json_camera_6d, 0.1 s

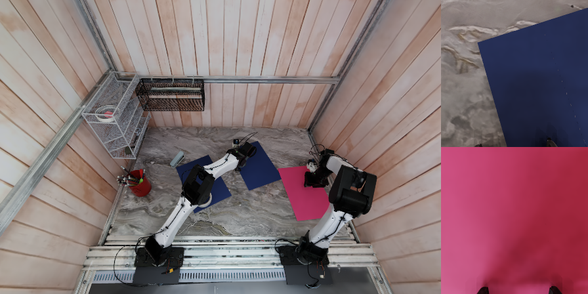R 480 207 962, -2 60 80, 100 9 -4, 42. L 83 75 1065, -8 2 100, 100 -3 8, 43. Camera 892, 0 -63 -78
{"right": {"position": [0.480, 0.207, 0.962], "rotation": [0.090, -0.797, 0.598, 0.996, 0.086, -0.036], "gripper": 0.042}, "left": {"position": [0.083, 0.075, 1.065], "rotation": [-0.030, -0.999, 0.015, 0.996, -0.028, 0.080], "gripper": 0.043}}

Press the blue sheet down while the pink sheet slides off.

{"right": {"position": [0.508, 0.213, 0.966], "rotation": [0.043, -0.776, 0.630, 0.999, 0.038, -0.021], "gripper": 0.042}, "left": {"position": [0.082, 0.078, 1.066], "rotation": [-0.023, -0.999, 0.027, 0.996, -0.021, 0.088], "gripper": 0.042}}
